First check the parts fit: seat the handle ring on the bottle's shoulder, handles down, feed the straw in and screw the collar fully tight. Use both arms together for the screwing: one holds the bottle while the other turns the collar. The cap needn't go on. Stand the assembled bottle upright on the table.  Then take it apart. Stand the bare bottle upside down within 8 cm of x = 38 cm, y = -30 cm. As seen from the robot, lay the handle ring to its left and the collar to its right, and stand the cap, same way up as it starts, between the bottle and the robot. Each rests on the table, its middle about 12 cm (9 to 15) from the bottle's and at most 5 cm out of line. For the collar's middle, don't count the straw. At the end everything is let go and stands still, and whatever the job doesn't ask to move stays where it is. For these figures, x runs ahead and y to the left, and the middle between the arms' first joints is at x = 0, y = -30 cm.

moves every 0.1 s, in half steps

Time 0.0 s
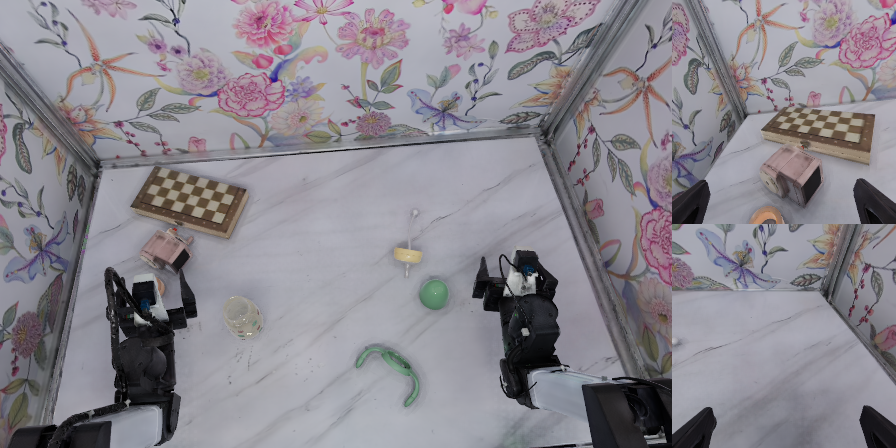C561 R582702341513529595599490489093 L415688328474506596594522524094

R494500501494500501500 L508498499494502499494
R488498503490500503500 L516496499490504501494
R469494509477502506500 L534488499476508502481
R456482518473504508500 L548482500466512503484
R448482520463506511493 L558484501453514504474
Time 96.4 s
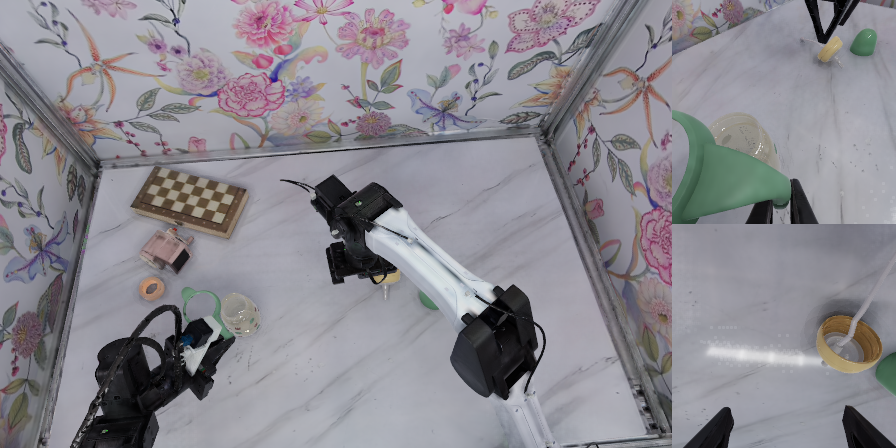C561 R508701332499600502597501523071 L450696301559546567573505432010

R423452483531488515500 L443534443484508497500
R421454481531488513500 L442526449488512497500
R418458477531486513500 L443516459492516495500
R417460479531488513500 L443508467496518496500
R417456479531488515500 L462506471499518494500
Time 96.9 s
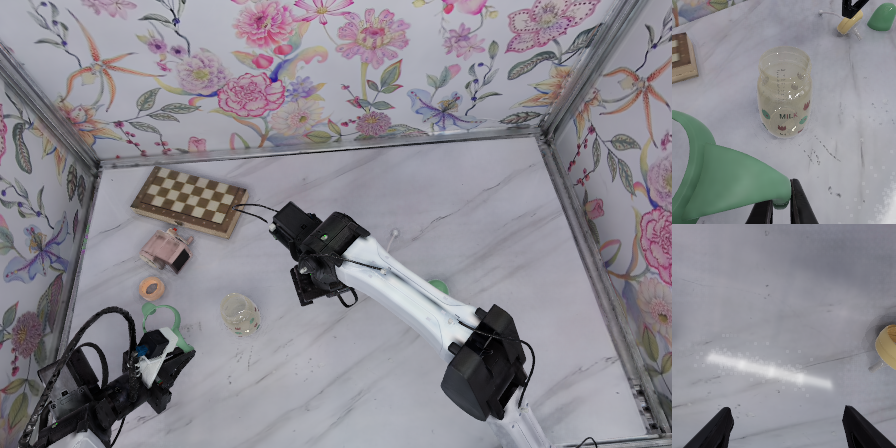C561 R492699325494599513593501536071 L432701297557551565575501434010

R417454481531488517500 L482504470501518494500
R417452483531488517500 L494498473502516494500
R413450485531488519500 L504496478501512492500
R409450486533488519500 L509496483499508490500
R407456488531488519500 L517496485497506490500
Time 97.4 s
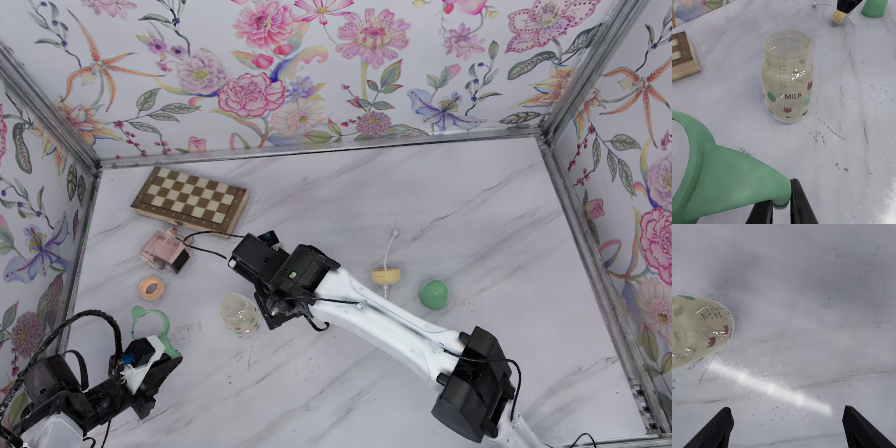C561 R477694317485596524588502548071 L428702294559550563571505430010

R407468486529488516500 L517494489497504488500
R411480488527488512500 L515496491495502488500
R422488491523490510500 L515494491495502488500
R438488499521492510500 L511496493495500490500
R447490506519494510500 L508498495497500492500
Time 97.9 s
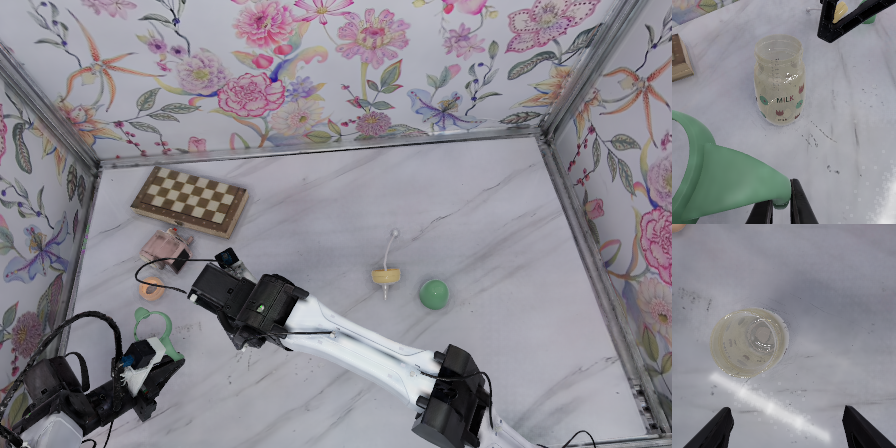C561 R463693311478592531582501557071 L430701293562549562570502429010

R455490510517496509500 L504498498
R455490512517496509500
R459492511515496509500
R461492507513498509500
R465490509513498509500
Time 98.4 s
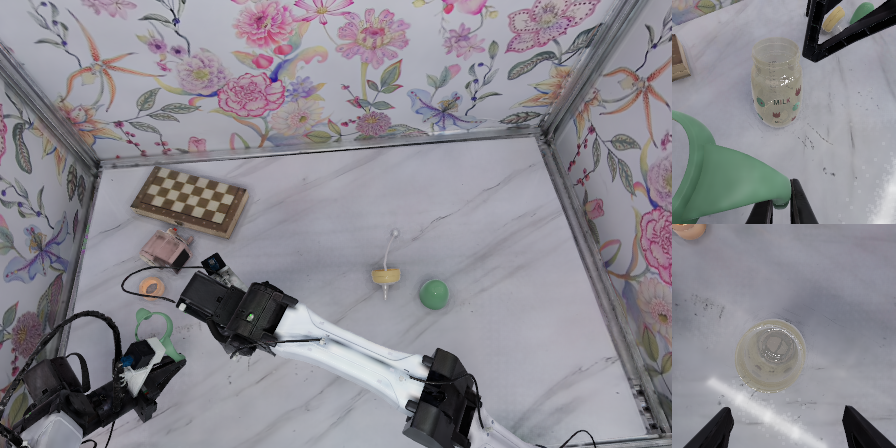C561 R458694311475591534580500560071 L430701293563548561570500428010

R469492513513500509500
R473496516511500509500
R473500516511500507500
R475498514509502507500
R479496514509502507500
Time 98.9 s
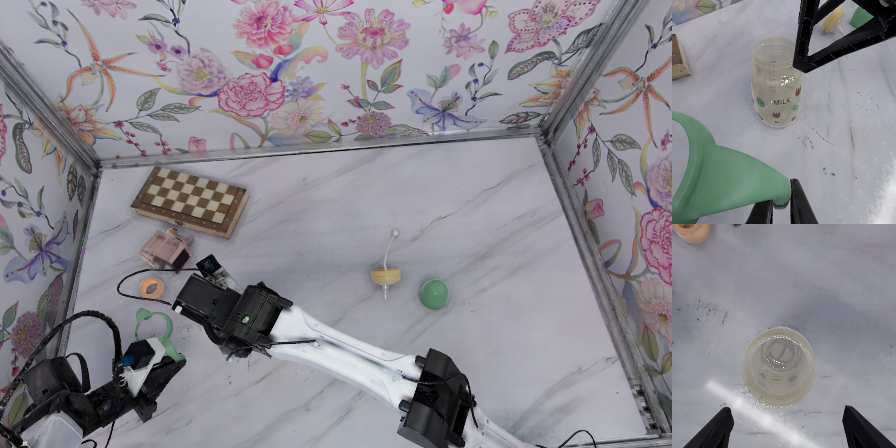C561 R456695312475590535580499561071 L430701293563548561570500429010

R483490513509502509500
R485486511509502509500
R485486509509502507500
R487486509507502507500
R489486507507502507500
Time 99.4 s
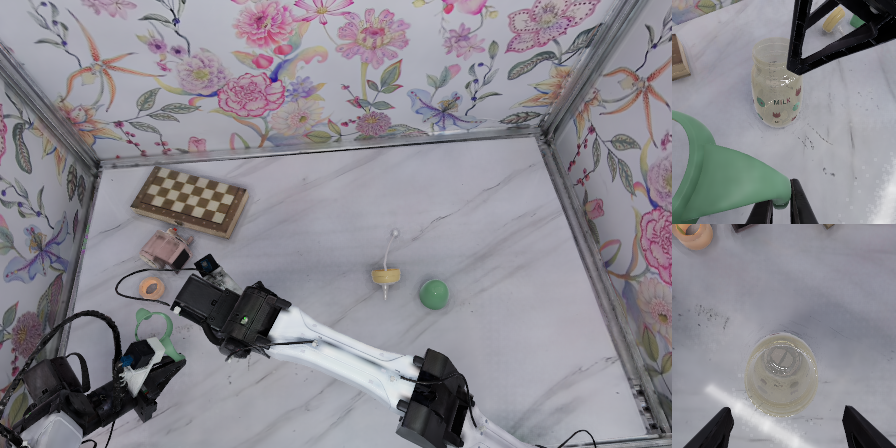C561 R455695312473589537580499560071 L430701293563548561570500429010

R492488505506500504500
R496490504
R500492500
R502494500
R500494498
R500496498
R502494498
R502496498
R502496500
R502496500
R500496498
R502496500
R500496500
R500494500500496502500
R500494500500492502500
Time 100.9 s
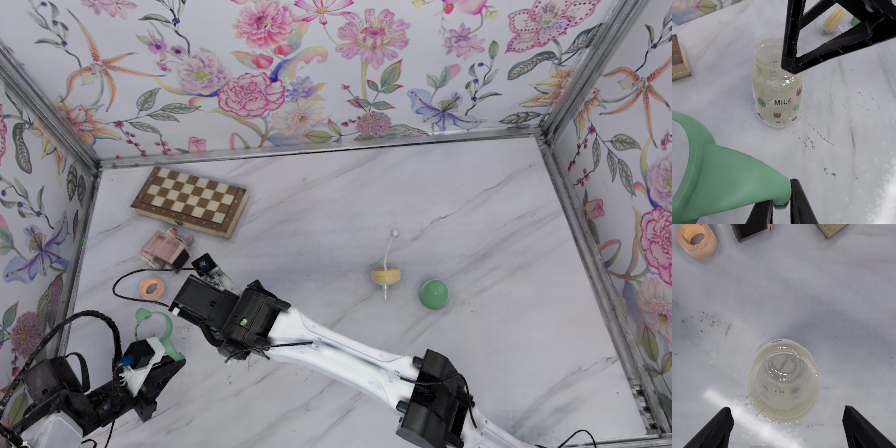C561 R454695313473588539579498561071 L430701293562548562570500429010

R498492504498480502500
R493488507498470504500
R487492509498464504500
R489498515500464504500
R483512517500470504500
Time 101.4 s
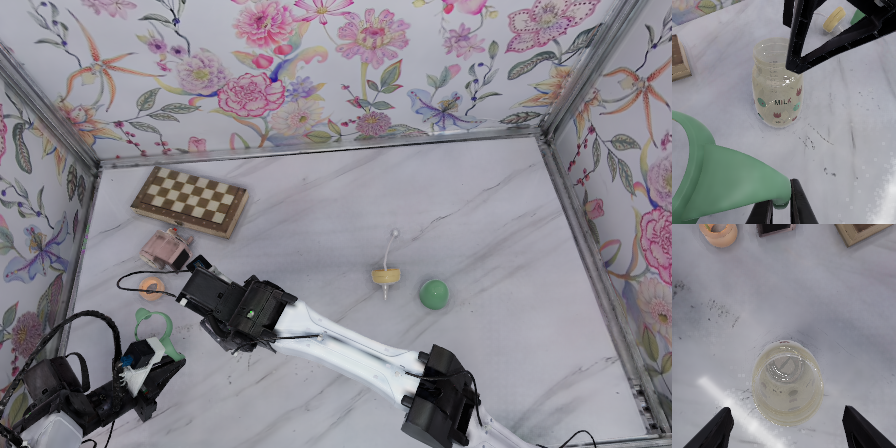C561 R453695314467588533568498573071 L430701293562548562570500429010

R479522516500476504500
R475528514498484504500
R475538514498490504500
R479542514496494502500
R481546514
